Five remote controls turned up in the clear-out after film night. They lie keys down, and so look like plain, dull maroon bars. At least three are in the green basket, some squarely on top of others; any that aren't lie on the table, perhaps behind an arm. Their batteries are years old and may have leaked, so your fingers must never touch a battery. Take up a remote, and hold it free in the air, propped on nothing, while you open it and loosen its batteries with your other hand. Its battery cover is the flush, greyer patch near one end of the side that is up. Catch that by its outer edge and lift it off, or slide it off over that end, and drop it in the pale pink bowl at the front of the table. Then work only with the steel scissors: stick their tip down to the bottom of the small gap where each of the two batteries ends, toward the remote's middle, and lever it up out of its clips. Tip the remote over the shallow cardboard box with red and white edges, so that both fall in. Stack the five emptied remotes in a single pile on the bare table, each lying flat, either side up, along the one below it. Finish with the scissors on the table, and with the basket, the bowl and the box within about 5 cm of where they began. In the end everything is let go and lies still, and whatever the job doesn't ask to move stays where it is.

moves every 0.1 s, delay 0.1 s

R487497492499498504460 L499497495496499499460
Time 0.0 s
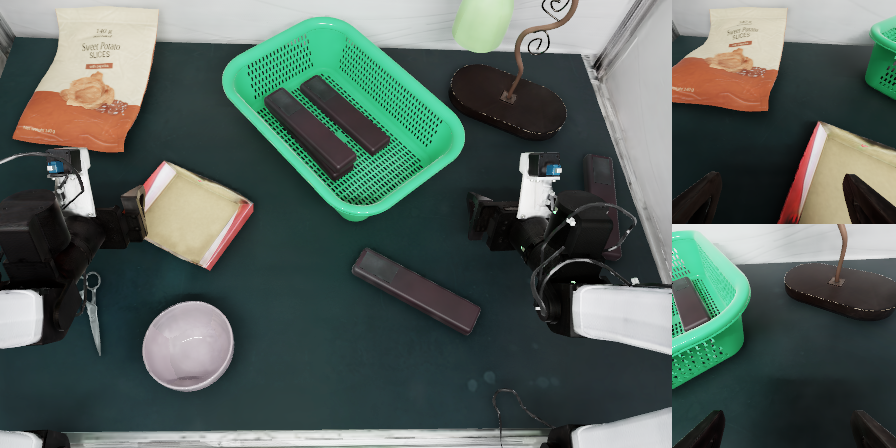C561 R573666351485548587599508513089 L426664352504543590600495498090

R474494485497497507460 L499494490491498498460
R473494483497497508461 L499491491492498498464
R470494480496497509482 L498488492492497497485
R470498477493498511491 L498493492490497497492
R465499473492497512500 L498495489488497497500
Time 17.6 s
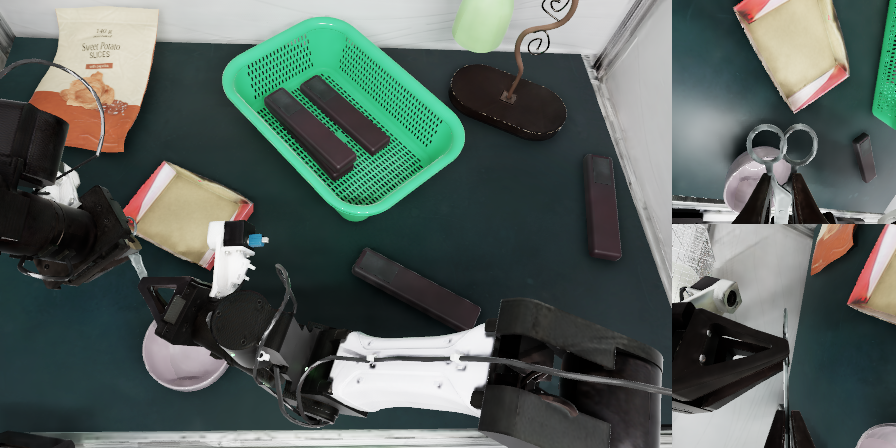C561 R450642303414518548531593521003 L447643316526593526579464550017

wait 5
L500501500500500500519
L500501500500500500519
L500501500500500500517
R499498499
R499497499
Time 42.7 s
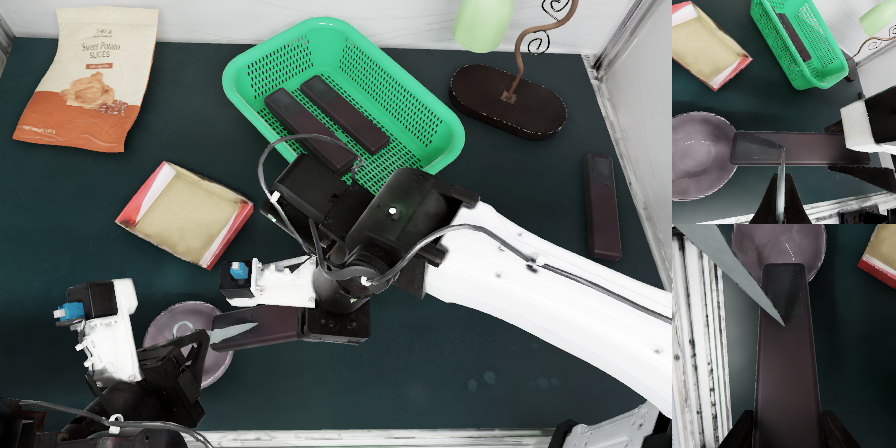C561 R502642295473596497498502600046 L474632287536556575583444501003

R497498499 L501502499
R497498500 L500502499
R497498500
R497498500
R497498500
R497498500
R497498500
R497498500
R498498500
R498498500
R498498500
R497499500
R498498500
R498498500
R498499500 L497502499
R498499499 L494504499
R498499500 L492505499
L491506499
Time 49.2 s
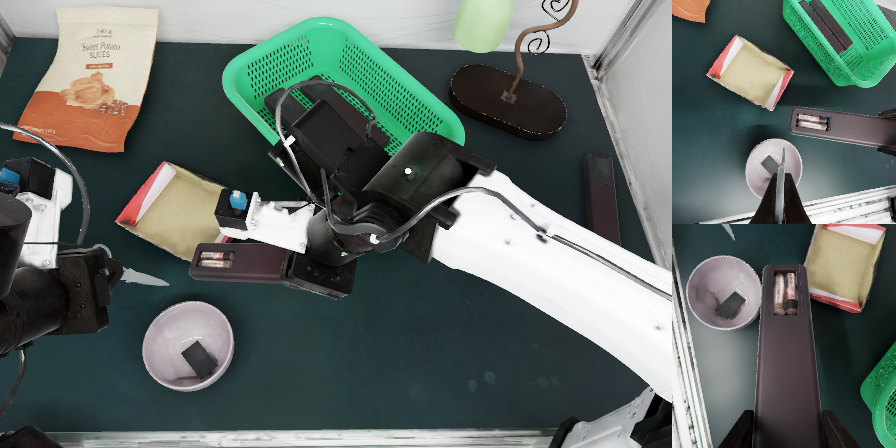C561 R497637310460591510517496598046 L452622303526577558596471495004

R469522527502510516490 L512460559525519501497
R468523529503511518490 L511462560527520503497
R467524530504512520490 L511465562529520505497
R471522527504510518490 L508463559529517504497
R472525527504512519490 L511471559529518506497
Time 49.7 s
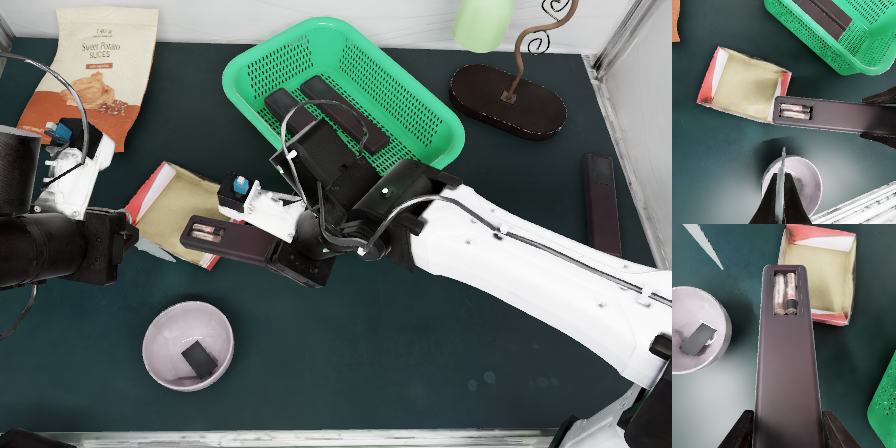C561 R491648319452585519532497595046 L452628315531581550595479475004

R472524526506513521490 L512477558529518507497
R476517521505511518490 L512474553528514505497
R479516519505508515490 L509481547526510503497
R479511517505505513490 L506483543525506501497
R482512515505504512490 L506485540524504500497
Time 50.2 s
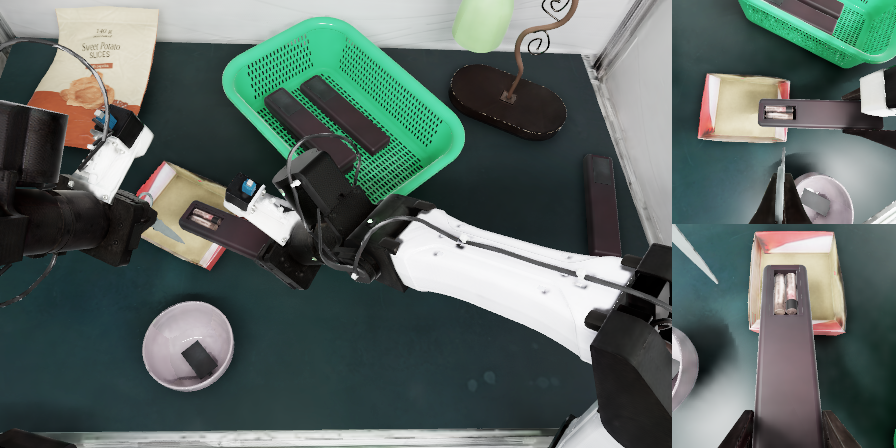C561 R487659325445579528544499590046 L454634323533581548589489456004

R485514511503503510490 L505483541523503499497
R488513509503502509490 L505478541523502498497
R489509508503501508490 L505474540523501498497
R490504506503501507490 L506473537522500497497
R490501505502500506490 L507472535522499496497
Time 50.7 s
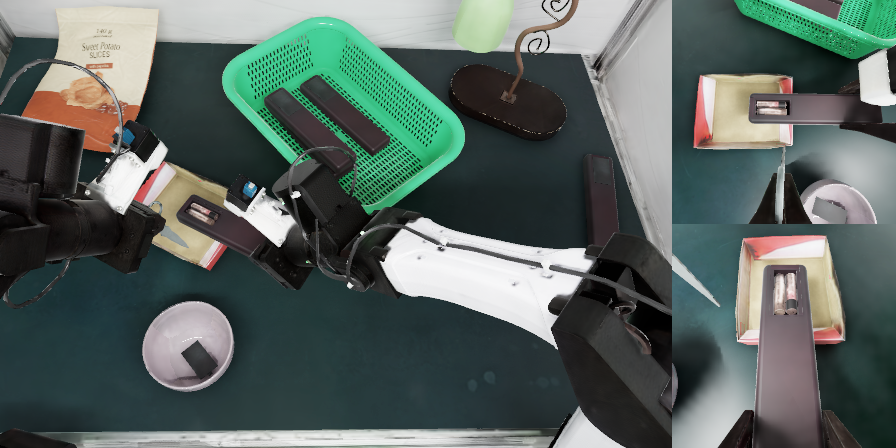C561 R484664327442575531548500588046 L454641324533581548587493452004

R491501503502500506490 L507473534521499496497
R492501502501499506490 L508473533521499496497
R492501502501499506490 L508472533521498496497
R492502501501499505490 L508470533521498496497
R493502500501499505490 L506467533521498496497
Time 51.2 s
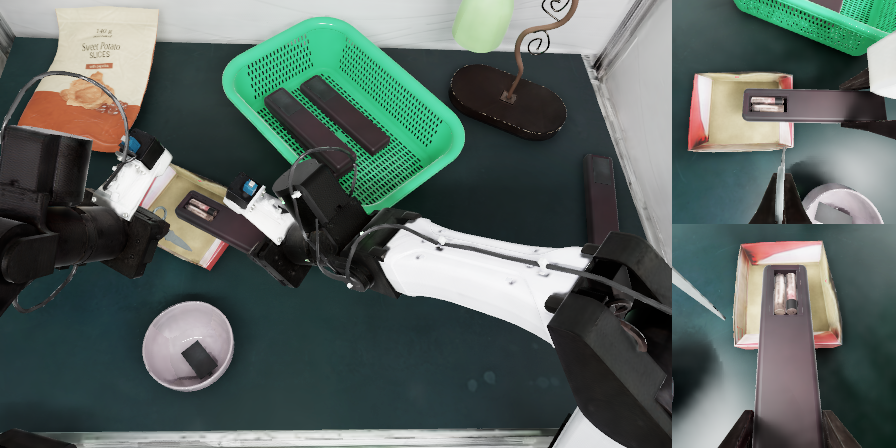C561 R484664328441574533548500588046 L455645324534581548587493451004

R494500500501499504490 L505464534521498496497
R494497500501499504490 L505464534521497496497
R495495501501499503490 L505464533520497496497
R497497500 L504464533520497496497
R499499500 L505466531519498496497
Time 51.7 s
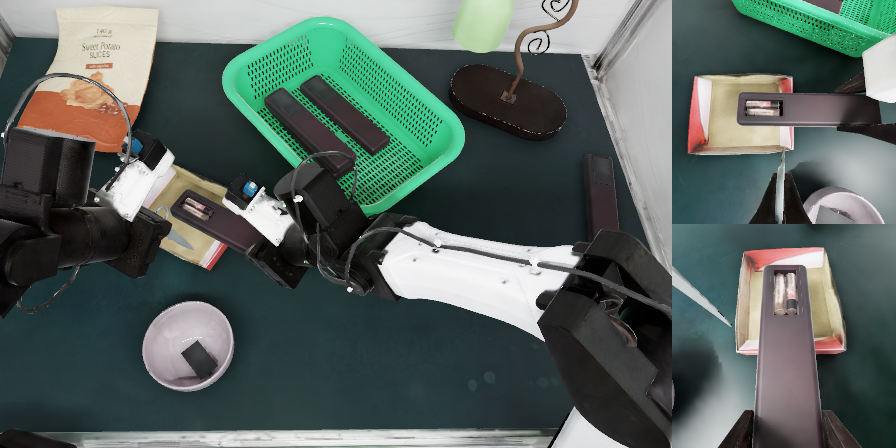C561 R482664328438572533548501588046 L455644325534580550587494451004

L505467528518498496497
L505469525516499496497
L505473521514499497497
L504479516511500497497
L503487511508500498497
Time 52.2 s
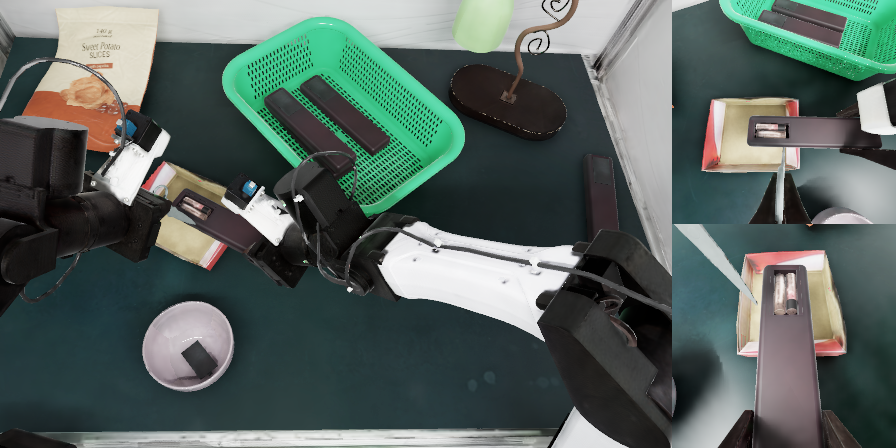C561 R482664329438571533547501588046 L456639331534573559588498452003

L502493507504500499497
L501497504
hold
hold
hold
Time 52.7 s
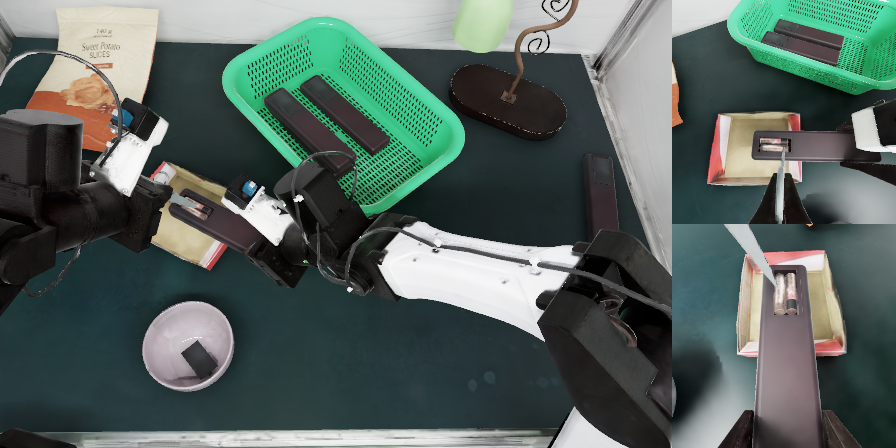C561 R482664329438571533547501588046 L456636333535569563588499452003

hold
hold
hold
L500502499
L500502499
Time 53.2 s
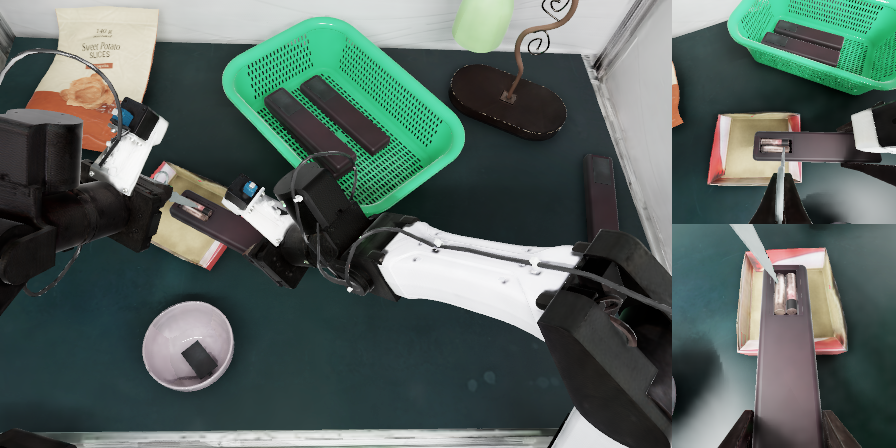C561 R482664328438572532547501588046 L456636333535569563588499452003

L500502499
L500503499
L499502499
L499502499
L500502499
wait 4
L502504502500500499497
L505508505499500497497
L505511505
L504513504
L503513501
L503511500
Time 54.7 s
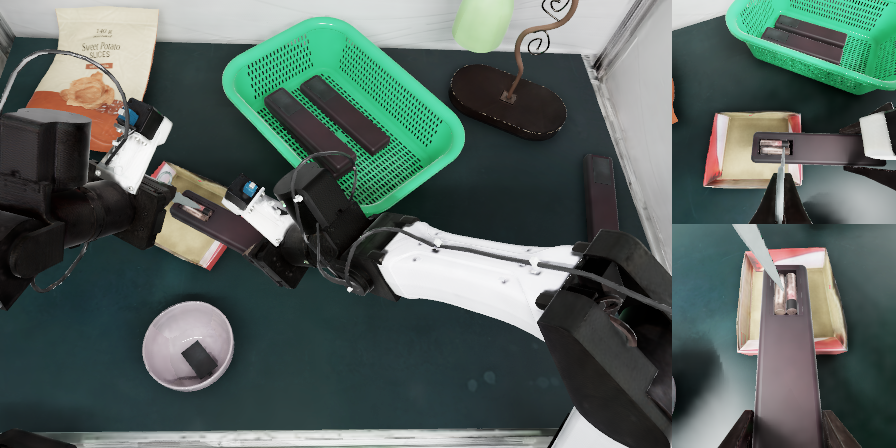C561 R482664328438572532547501588046 L457638335535570562588498453003

L503510500
L503510500
L503511499
L503512499
L503511499
